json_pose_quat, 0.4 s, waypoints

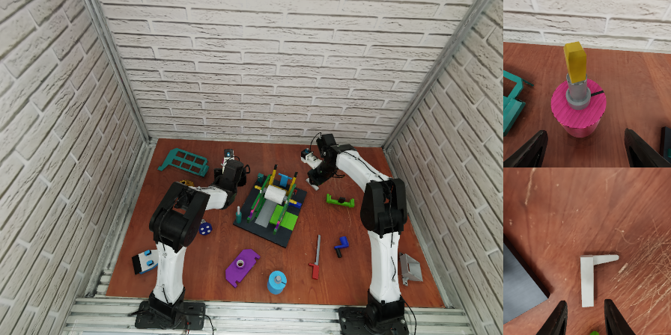R 499 -190 52, 23 9 -97, 60 -80 7, 37. L 511 161 79, 86 4 -51, 6 -100 3, 74. Camera -111 93 905, 61 -2 -79, 2 -100 4
{"right": {"position": [0.499, -0.190, 0.052], "rotation": [0.003, -0.939, -0.319, -0.125], "gripper": 0.037}, "left": {"position": [0.511, 0.161, 0.079], "rotation": [0.003, -0.869, -0.035, -0.494], "gripper": 0.074}}

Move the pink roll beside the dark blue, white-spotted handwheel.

{"right": {"position": [0.498, -0.190, 0.050], "rotation": [0.004, -0.940, -0.318, -0.124]}, "left": {"position": [0.515, 0.166, 0.075], "rotation": [0.019, -0.865, -0.027, -0.501], "gripper": 0.075}}
